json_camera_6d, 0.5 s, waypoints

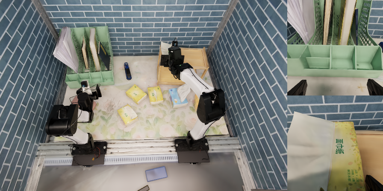R 173 -239 977, 2 -48 88, 100 3 -1, 92. L -350 -55 1006, -14 -73 66, 99 -12 7, 93. Camera 966, 2 -50 -86
{"right": {"position": [0.173, -0.239, 0.977], "rotation": [0.026, -0.877, -0.480, 0.999, 0.032, -0.005], "gripper": 0.092}, "left": {"position": [-0.350, -0.055, 1.006], "rotation": [-0.029, -0.668, -0.744, 0.989, -0.125, 0.073], "gripper": 0.093}}

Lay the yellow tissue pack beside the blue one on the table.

{"right": {"position": [0.173, -0.239, 0.977], "rotation": [0.026, -0.877, -0.480, 0.999, 0.032, -0.005], "gripper": 0.070}, "left": {"position": [-0.350, -0.055, 1.006], "rotation": [-0.029, -0.668, -0.744, 0.989, -0.125, 0.073], "gripper": 0.093}}
